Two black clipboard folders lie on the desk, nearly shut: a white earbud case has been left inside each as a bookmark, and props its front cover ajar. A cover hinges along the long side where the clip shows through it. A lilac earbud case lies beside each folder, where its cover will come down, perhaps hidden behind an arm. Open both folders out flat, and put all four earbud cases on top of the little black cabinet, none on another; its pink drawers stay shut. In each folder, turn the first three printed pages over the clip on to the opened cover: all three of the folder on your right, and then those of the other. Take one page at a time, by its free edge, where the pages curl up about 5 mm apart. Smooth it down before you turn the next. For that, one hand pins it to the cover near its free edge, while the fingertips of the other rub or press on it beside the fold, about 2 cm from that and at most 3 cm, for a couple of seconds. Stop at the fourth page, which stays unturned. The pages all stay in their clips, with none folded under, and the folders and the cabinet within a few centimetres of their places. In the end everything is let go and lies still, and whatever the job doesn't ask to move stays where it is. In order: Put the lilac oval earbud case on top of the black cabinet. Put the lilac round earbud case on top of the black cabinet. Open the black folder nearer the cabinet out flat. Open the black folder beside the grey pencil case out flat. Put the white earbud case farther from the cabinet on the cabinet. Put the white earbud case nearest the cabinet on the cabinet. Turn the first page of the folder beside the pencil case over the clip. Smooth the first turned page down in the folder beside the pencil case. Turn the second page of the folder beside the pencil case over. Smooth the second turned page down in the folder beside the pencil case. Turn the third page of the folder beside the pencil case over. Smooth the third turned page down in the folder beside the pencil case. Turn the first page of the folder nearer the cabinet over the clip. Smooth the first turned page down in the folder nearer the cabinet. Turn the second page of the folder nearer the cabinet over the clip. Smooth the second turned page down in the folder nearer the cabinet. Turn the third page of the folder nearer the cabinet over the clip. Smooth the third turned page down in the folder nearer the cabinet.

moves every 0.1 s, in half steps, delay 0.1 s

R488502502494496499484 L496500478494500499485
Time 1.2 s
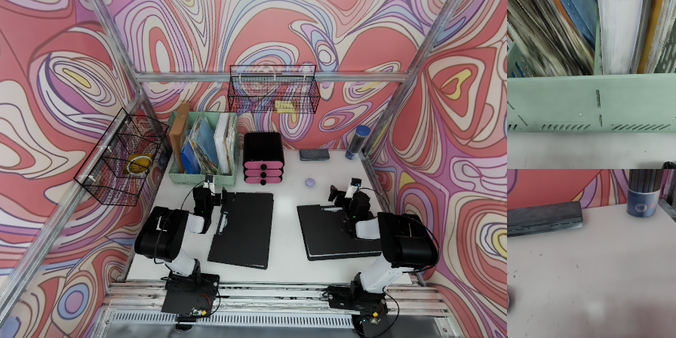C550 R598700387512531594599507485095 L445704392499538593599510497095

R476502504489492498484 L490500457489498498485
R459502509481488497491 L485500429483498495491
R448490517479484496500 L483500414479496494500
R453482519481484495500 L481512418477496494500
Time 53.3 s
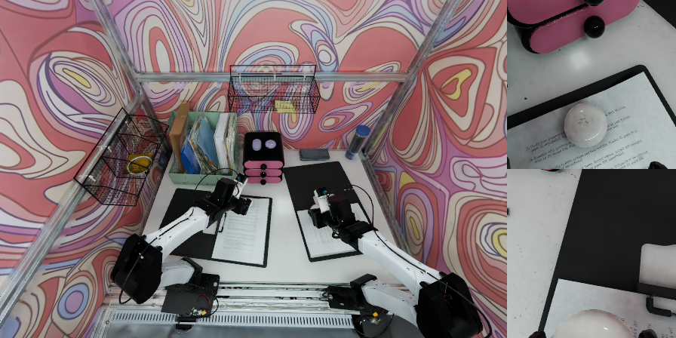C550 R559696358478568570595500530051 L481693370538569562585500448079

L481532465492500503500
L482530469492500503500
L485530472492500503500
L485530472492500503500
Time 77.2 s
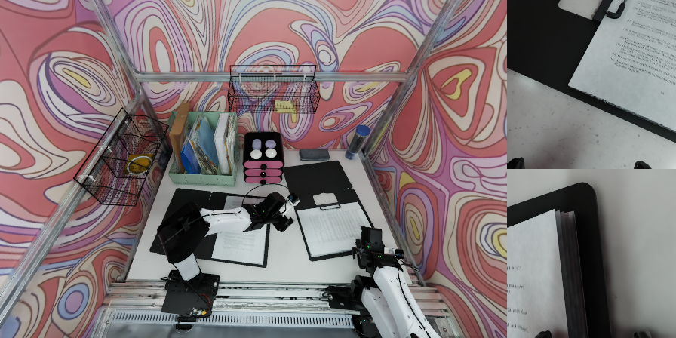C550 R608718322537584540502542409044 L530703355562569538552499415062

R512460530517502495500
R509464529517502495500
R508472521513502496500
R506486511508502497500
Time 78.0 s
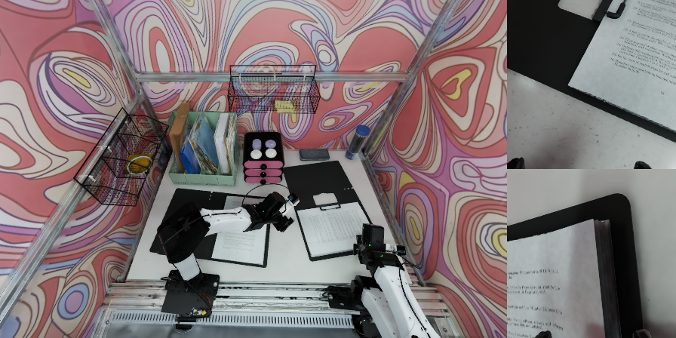C550 R609714326538580546502549413044 L530703355562569538552499415062

hold
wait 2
R499500506
R498500511
R498498513
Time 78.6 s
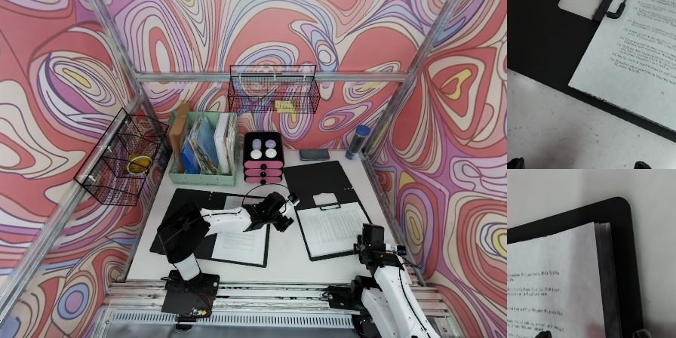C550 R609713327539580546502550413044 L530703355562569538552499415062

R498500511
R497502507
hold
hold
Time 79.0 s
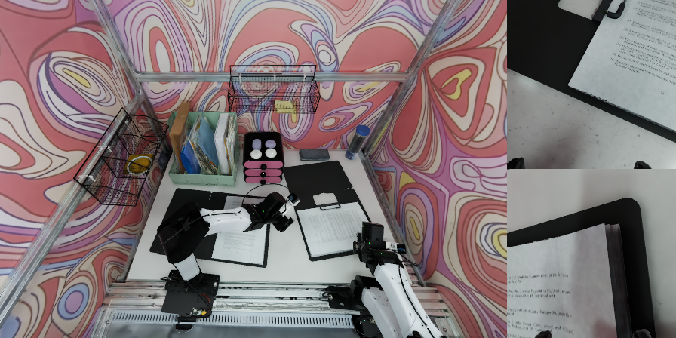C550 R609713328539579546502550413044 L530703355562569538552499415062

hold
hold
hold
hold
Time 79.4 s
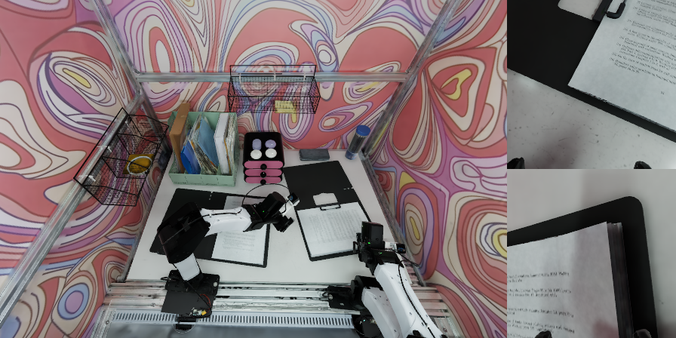C550 R609713328539579546502550413044 L530703355562569538552499415062

hold
R491500504500494500500
R479500508500488500500
R471500509500482500500
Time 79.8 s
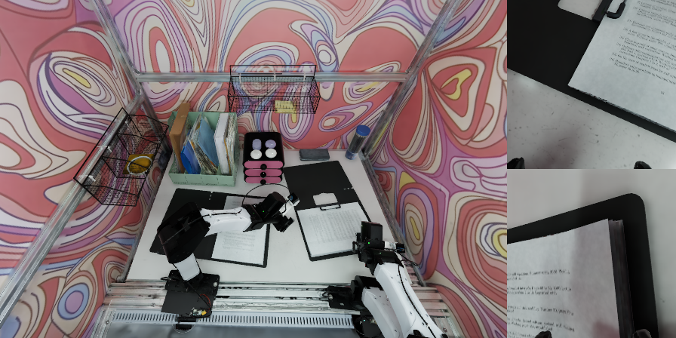C550 R608713328538580547503550413044 L530703355562569538552499415062

R469500510500482500500
R469500510498482500500
R469502508498482500500
R479500506500488500500
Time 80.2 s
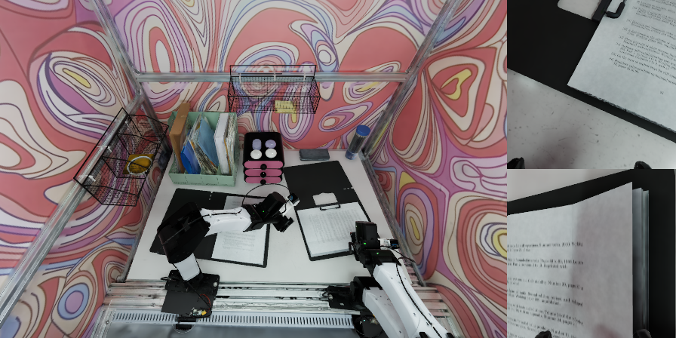C550 R603713330533580551512550414044 L530703355562569538552499415062

R483498505500496500500
R485496505
R485494505500504500500
R489494504500508500500
